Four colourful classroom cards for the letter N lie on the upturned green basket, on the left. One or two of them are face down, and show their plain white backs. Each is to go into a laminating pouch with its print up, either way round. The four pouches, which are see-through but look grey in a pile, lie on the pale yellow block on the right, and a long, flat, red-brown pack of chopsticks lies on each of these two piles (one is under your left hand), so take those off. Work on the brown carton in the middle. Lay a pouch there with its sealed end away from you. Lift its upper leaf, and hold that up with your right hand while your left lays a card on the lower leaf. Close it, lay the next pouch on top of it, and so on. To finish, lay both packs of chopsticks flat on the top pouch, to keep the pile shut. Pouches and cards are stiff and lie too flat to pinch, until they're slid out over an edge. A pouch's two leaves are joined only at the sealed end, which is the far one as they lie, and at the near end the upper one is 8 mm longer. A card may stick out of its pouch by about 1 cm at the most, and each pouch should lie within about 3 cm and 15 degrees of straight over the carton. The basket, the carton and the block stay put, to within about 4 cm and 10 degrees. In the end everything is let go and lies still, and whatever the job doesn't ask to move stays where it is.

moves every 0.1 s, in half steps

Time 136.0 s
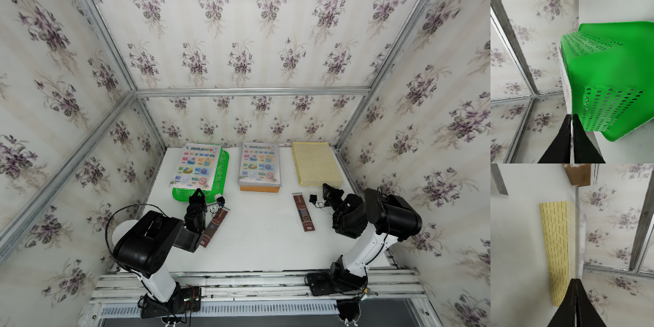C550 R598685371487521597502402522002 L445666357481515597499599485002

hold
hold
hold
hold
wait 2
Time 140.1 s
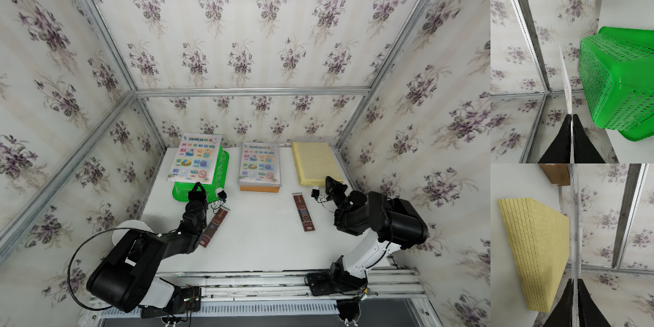C550 R598670374486508599499400508008 L449649355479505598501600495002

R449412473 L509472480500480496499
R407454467491502505493 L498494486496482498499
R379488463486508507493 L493508490494488499499
R361512459484512506493 L494512495494492499499
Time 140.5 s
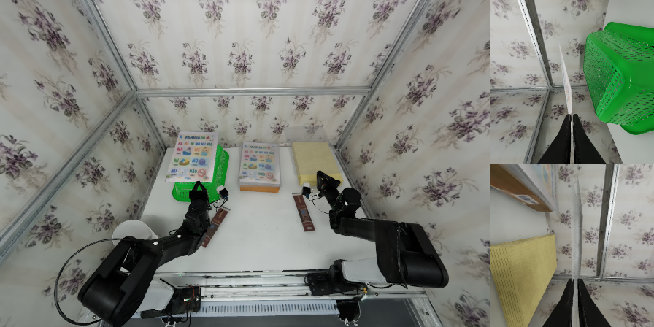C550 R577657369478504597499400504008 L449646353474505596501600495002

R371514460485520504493 L499510497496494498499
R387506469491526500493 L501506498
R392500477494530499493 L501504498
R393504494496532500493 L503504499
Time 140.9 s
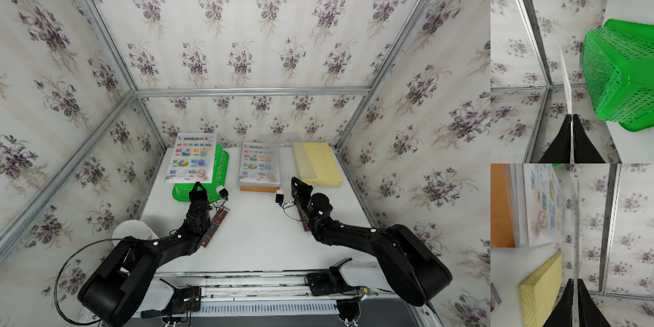C550 R548659362475509596499400509008 L449647353472506596502600495002

R388500509500534500493 L503504499
R386498514502534501493 L503504499
R384494514505532502493
R407496513506528505493
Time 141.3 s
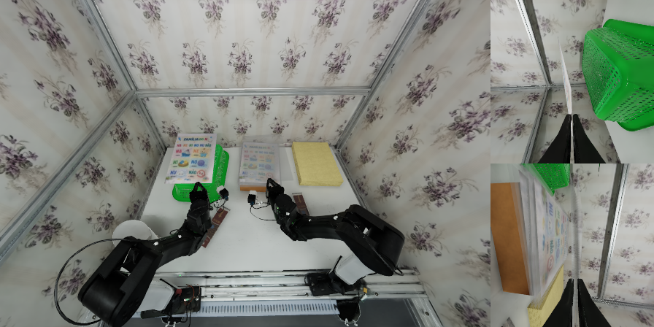C550 R522661363481510598497401510008 L449647352471506596503600495002

R429508512506524505493
R475532511504522502493
R503544508505518504493
R518524508506514505493
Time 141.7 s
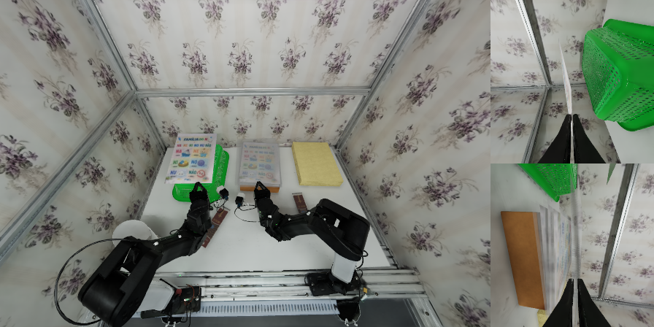C550 R514669363486511598495401511008 L449647352471506596503600495002

R517500506507512508493
R516482503507508508493
R514482502506508507493
R514488502505506504493
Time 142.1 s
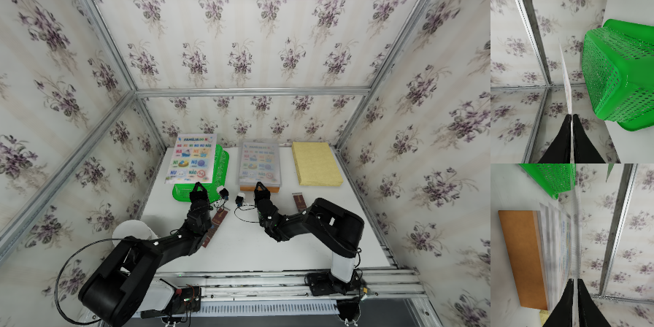C550 R514669364488509599497400509008 L449647352471506596503600495002

R514488502503506503493
R513490501503504503493
R509494500
R506494501
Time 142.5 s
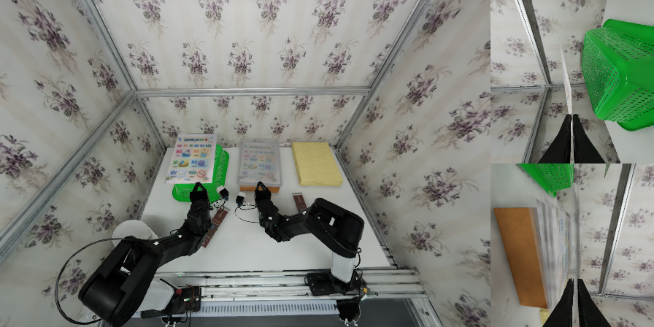C550 R515668364489508599498400508008 L449647353471506596503600494002

R504494502
R504494502
R504494502
R502494501
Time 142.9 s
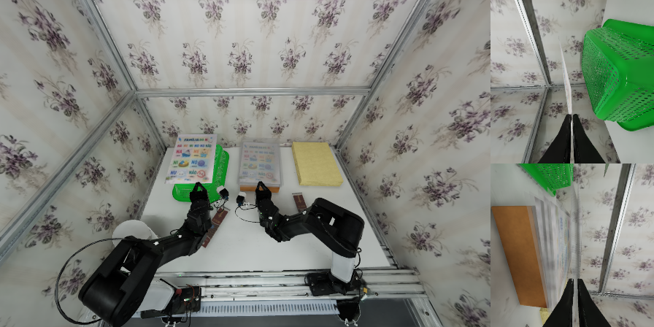C550 R516668364490508599499400508008 L449647353471506596503600494002

R500494500
R498496499
hold
hold
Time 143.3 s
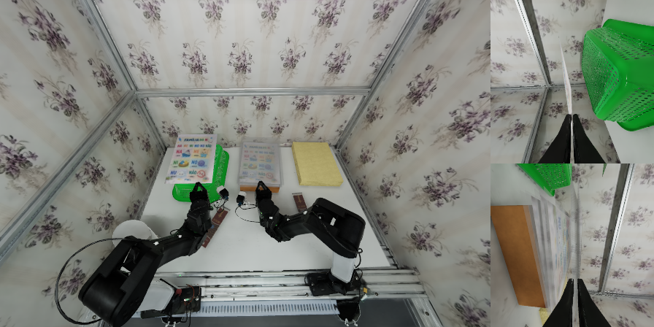C550 R516668364490507599499400507008 L449647353471506596503600494002

hold
R498514499496500498493
R498528499494500499493
R498542499491500500493
R498554499488500497493
R498554499489500495493
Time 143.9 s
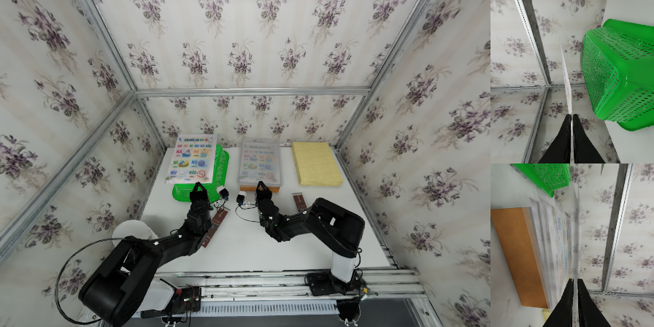C550 R516669364490508599503400508008 L449647353471506596503600494002

R500550500488500492493
R500542500491500491529
R498538499493500492529
R498536499493500490521
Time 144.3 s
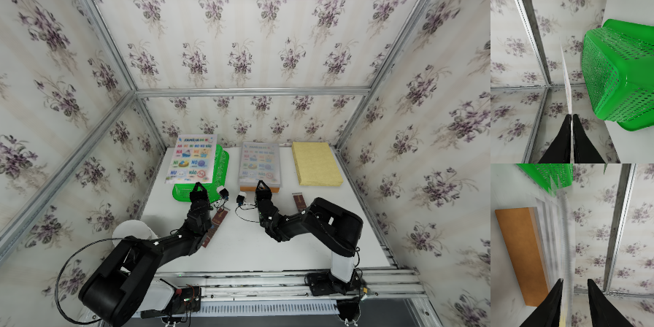C550 R516670364490509599503400509035 L449647353471506596503600494002

R500536500493500490500
R500530500493500492500
R500518500496500494500
R498508495497500497500
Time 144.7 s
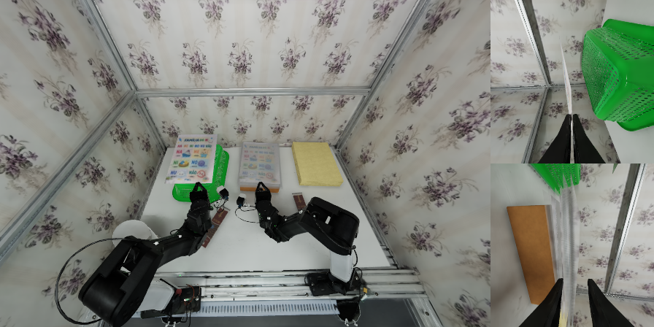C550 R516674364490512599500401512035 L449647353471506596503600494002

R498504490496498498500
R498502486
R501498483496500500500
R499492487
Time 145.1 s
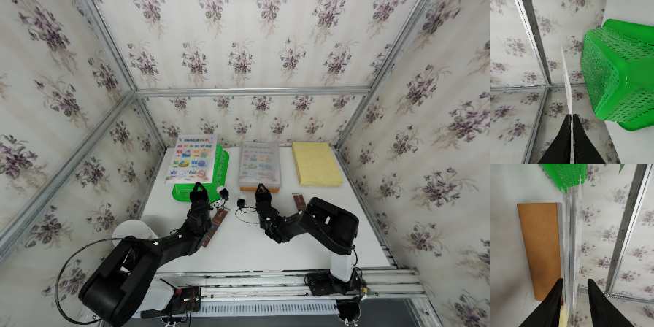C550 R516677362491515598498401515035 L449647353471506596502600494002

R498484490
R499478493
R500476496
R500474496505500504500
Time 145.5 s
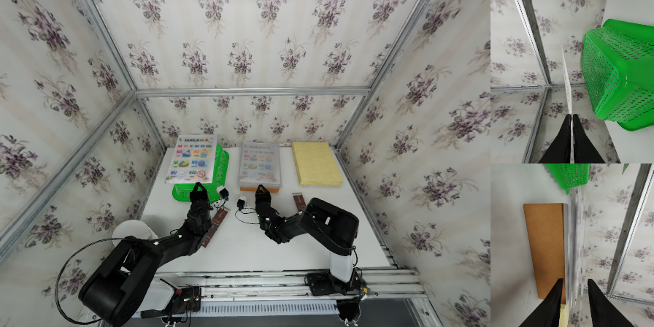C550 R516677362491516598498401516035 L449647353471506596502600494002

R498474495505500504500
R497478497
R499486497
hold
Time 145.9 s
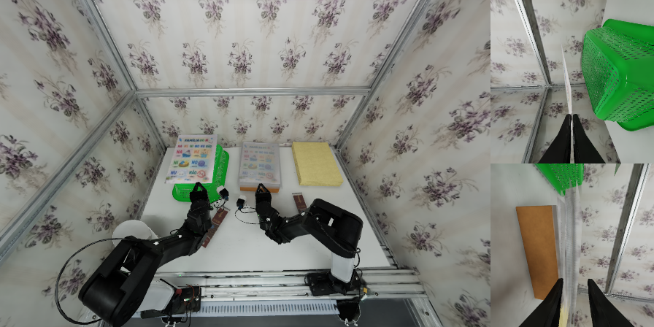C550 R516674361491514598500401514035 L449647353471506596502600494002

hold
hold
R500500500500500500465
R500500500500500500464
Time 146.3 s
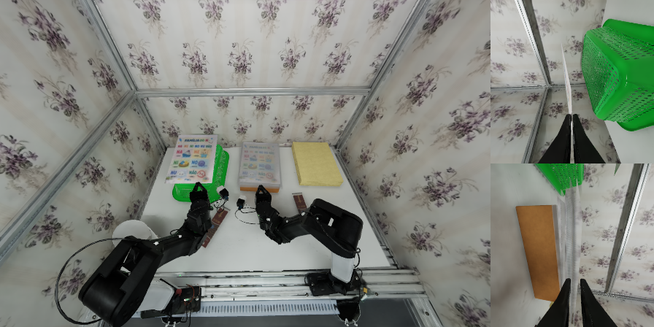C550 R516674361491514599500401514009 L449647353471506596502600494002

R500500500500500500485
hold
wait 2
R499486502
R499470502503500499498
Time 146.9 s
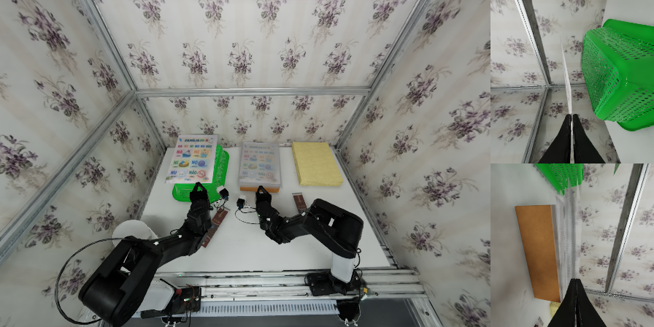C550 R516674361491514599500401514002 L449647353471506596502600494002

R500440509494500499498
R502416516485500500498
R502396529473500501498
R503394541463500503498
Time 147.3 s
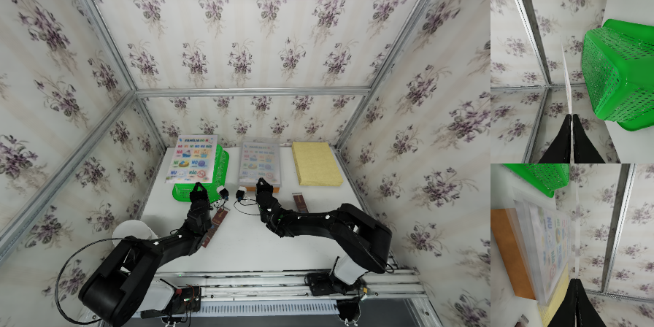C550 R516660363491516598502401516002 L449647353471506596502600495002

R507416547451498497498 L523500493497500501499
R510442546440496493498 L544500485496498500499
R508464541436494491498 L582502473488496501499
R509472535436492491498 L602500465485490500499
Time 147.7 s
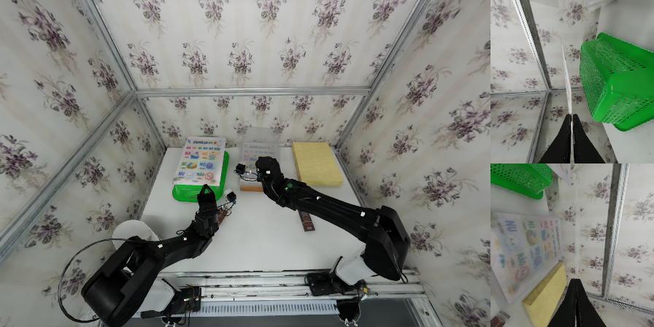C550 R517634373491533594508406533002 L460648350476508597501600492002

R506494527439492490498 L610498460483484499499
R503516523440492488498 L604504455480480500499
R501544507451494487498 L595518455478478505499
R502552496463496490498 L591526458479478508499
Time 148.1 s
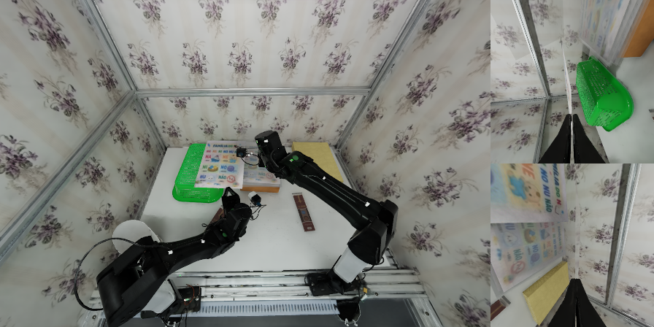C550 R517627377490548587507413549002 L482645345477514596504599486002

R500554489475496493498 L592532467484486510499
R497540497484498497498 L595532475489492510499
R494526504489498500498 L596530482493498510499
R492522507491498500498 L604522488497502507499
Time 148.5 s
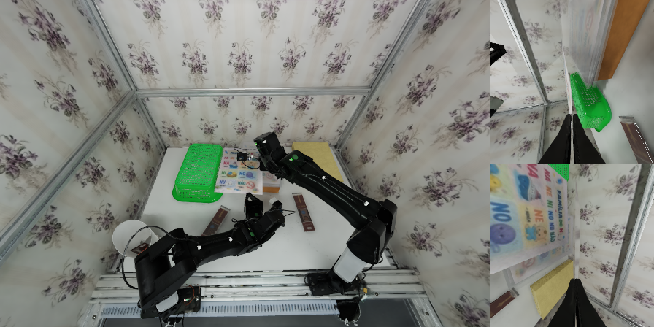C550 R518632375491557582503418557002 L506650341479521595501598479002

R494516508 L599516503500502504499
R497506507 L594516516502502505499
R500496504 L579518540502496505499
R499492502 L568520555502494505499
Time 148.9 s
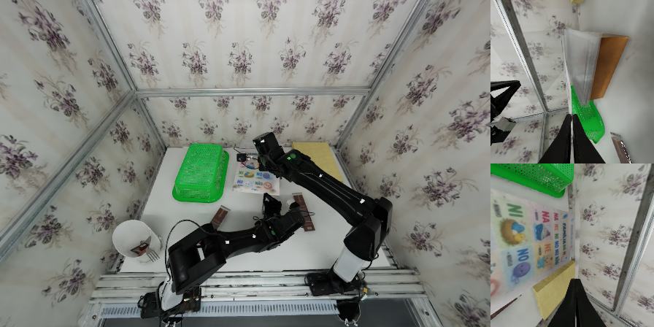C550 R517634375490559580503420560002 L524655344483521596501598479002

R499494502 L543522561504494506499
L520526562503494508499
L497530569504494506499
L493530574505494502499
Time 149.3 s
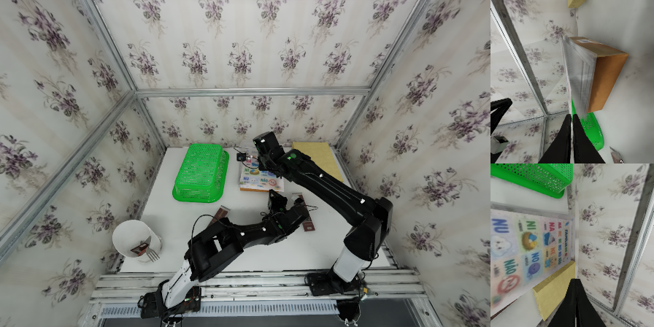C550 R517634375490559580503420560002 L529660353481519596499598480002

L493516554
L499506532
L502496516
L501494512
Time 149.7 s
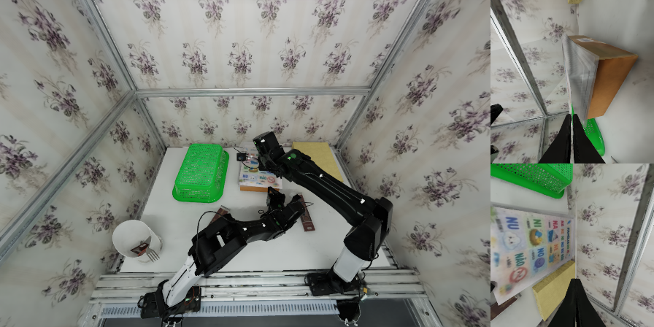C550 R517634375490559580503420560002 L528662357481518596499598482002

L500496511
L498496510
L498498510
L495502506
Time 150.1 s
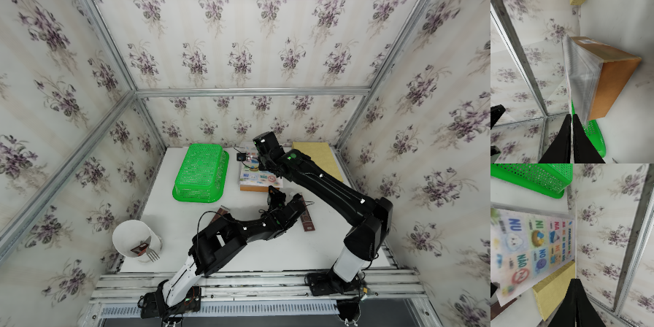C550 R517634375490559580503420560002 L529661357481517597500598482002

L496504505
L495504502
hold
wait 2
L499502506
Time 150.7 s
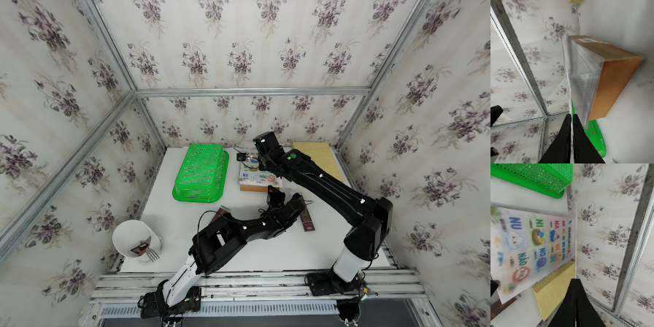C550 R517634375490559580503420559002 L528662358480518596500598482002

L500502515499496502499
L503502523
L502504525499494502499
L500504524499494502499
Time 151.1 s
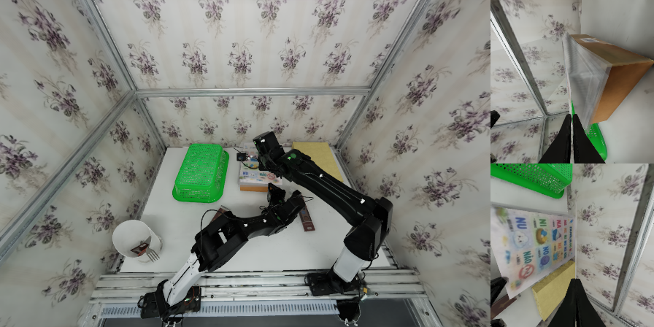C550 R517634375490559580503420559002 L529662362478518596500598482002

L501506522499494502499
L499504513
L498504505
L496502498
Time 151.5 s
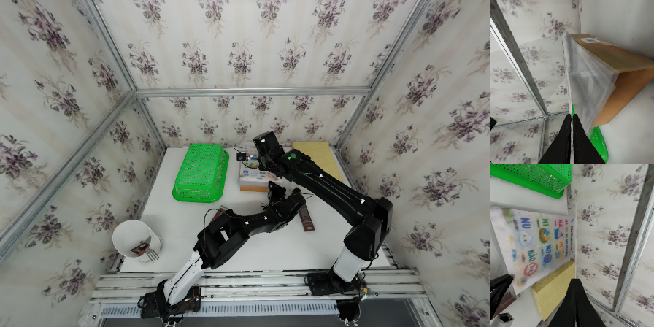C550 R517634375490559580503419559002 L529662364477518596500598482002

L496504498
L496504498
L496504498
L496504498
L496504498
L496502498
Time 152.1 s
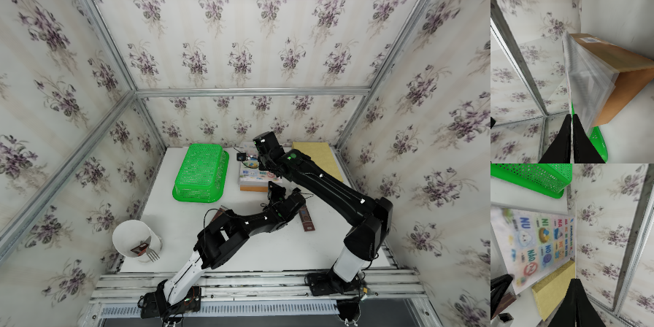C550 R517634376490559580503419559002 L529662364477518596500598482002

hold
hold
hold
hold
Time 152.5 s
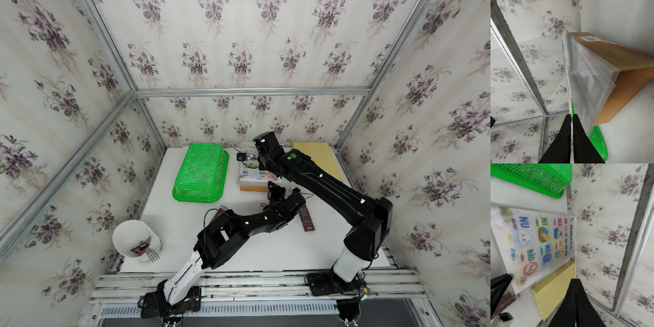C550 R517634376490559580503419559002 L529662364476518595500598482002

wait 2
L502502501499500502514
L502502501499500502510
L502500501500500500507
L502494501
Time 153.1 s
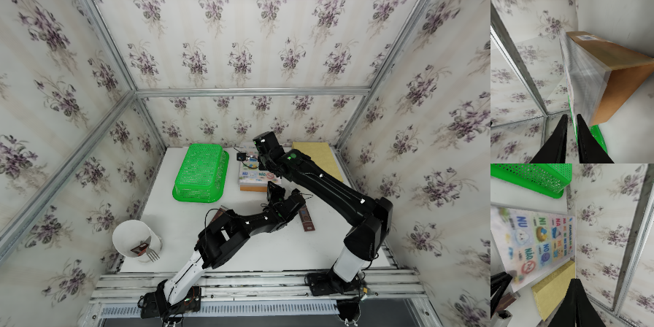C550 R517634376490558580503419559002 L529664364475518595498598480012

L502490501
L502490501
L502490501490500498500
L504488502477500498500
L504490502463502499500
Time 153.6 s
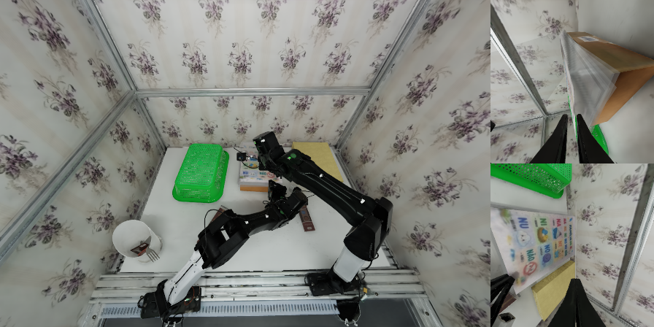C550 R517634376490558581503419559002 L530660365475522594500597477012

L499504497455502502500
L490526493447502507500
L485544489442502511500
L481554474455502513506
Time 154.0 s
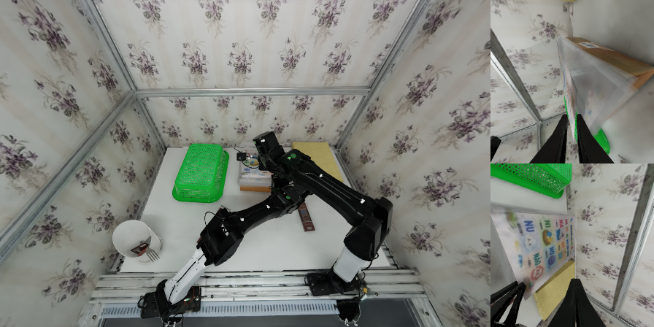C550 R517634376490558581503419559002 L532655368477538589503592461013

L478552457468502512506
L480544447482502511510
L489522447490502507507
L497494459
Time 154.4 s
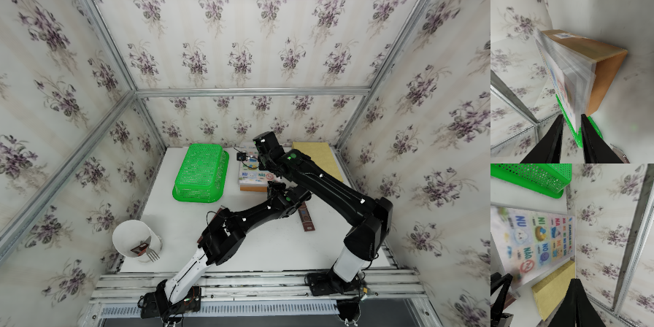C550 R517634376490558581503419559002 L528666364472546585496587452023

L502472470501502494500
L500462480503502493500
L496464485502500495500
L497470488
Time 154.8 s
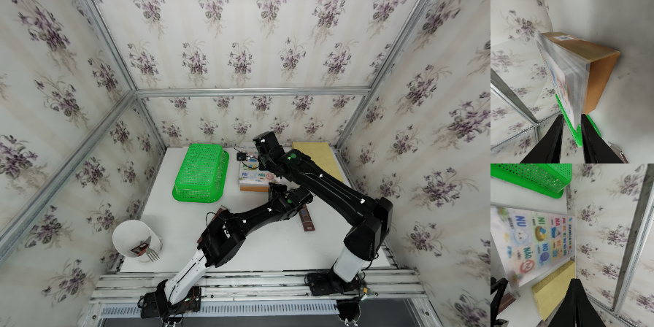C550 R517634376490558581503419559002 L529665362474546585497588452023

L496474489
L496476489
L498482490
L501494494
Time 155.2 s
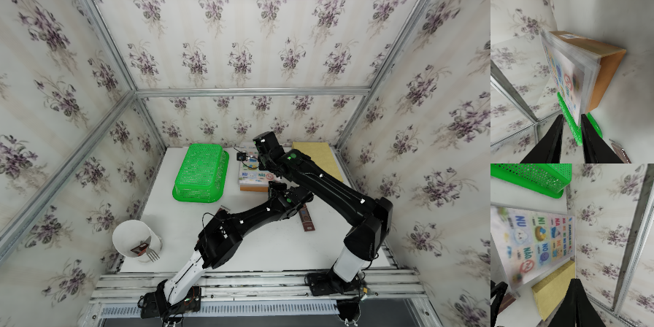C550 R517634376490558581503419559002 L528660361474545585499588453023

L502506496
L501510498
L500510500
L500508500
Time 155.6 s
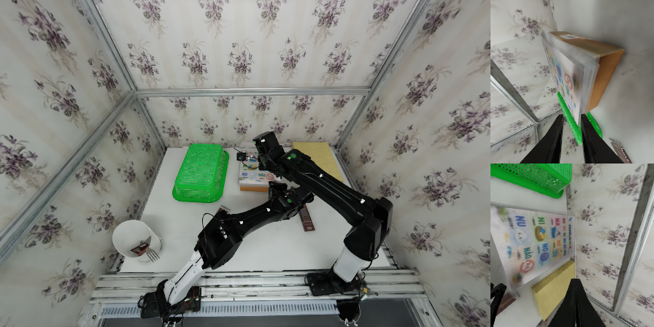C550 R517634376490558581503419559002 L528660360474545585499588453023

L500508500
L500508500
L500508500
L500508500
L499508502
L499506502
L502506501
L502504501
L501504503
L501504503
L501504503
L502504501
L479502497
L457500494
L412490487
L388454487503502493500
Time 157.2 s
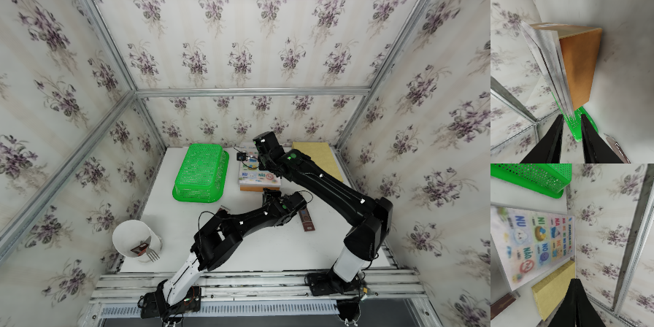C550 R517634376490558581503419559002 L519670356471547583491585448023

L377426486506496468505
L385424488506490448505
L399448470500482421512
L408476456493476403510
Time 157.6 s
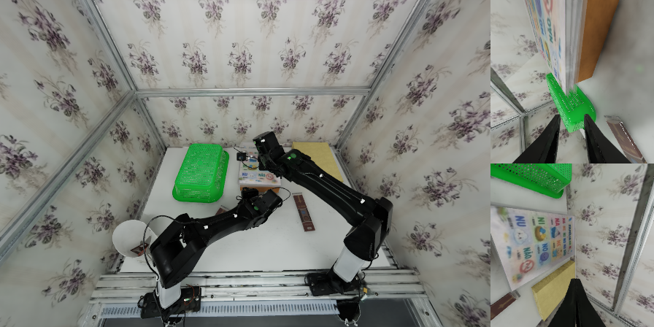C550 R517634376490558581503419559002 L496662351474553581512585449034

R499524487513500499499 L411494444488472389515
R499548473525500498499 L412496443487468382510
R499560464532500497499 L417496441487468378515
R492556468532500497499 L422496440488468376510
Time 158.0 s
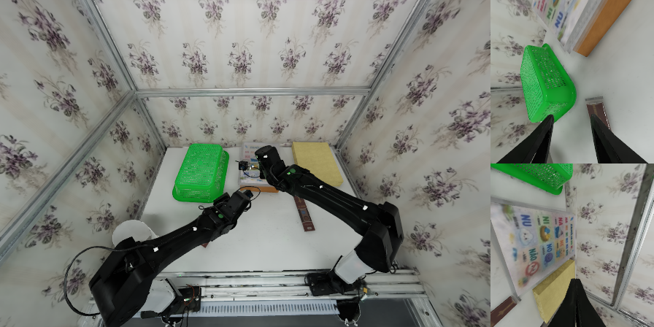C550 R519640373491551585503415552002 L476663343486566574554568450051

R489550475532500497499 L426496440488470376515
R490550478532500497499 L430496440488472376510
R492564474537498497499 L454492451489480392510
R493578471543498497499 L477488459493488409505
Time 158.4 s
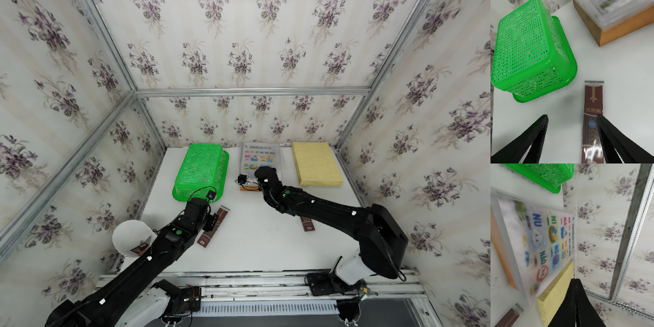C550 R519653369492536593502407536002 L452667332509572569592520467068

R494584473546498496499 L511484476497502437500
R491582481544498496499 L525484487500508461500
R490566489538498498499 L529482498504510476500
R493552490532498497499 L523482502506508483500
